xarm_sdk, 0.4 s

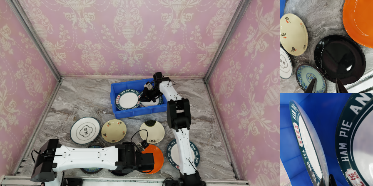R 491 -74 63, -2 75 -66, -5 -66 -75, 6. L 117 -9 130, 44 15 -89, -69 -58 -44, 29. Camera -107 -91 886, 62 2 -78, 2 -100 -1
right.set_servo_cartesian([490.8, -73.8, 63.3, -131.3, 3.1, -0.8])
right.set_gripper_position(52)
left.set_servo_cartesian([116.9, -8.7, 130.2, -153.8, -8.8, -54.2])
left.set_gripper_position(263)

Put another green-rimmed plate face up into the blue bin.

right.set_servo_cartesian([493.1, -76.0, 42.2, -134.2, 2.8, -0.8])
right.set_gripper_position(164)
left.set_servo_cartesian([71.9, 1.8, 115.1, -138.5, -2.8, -69.2])
left.set_gripper_position(270)
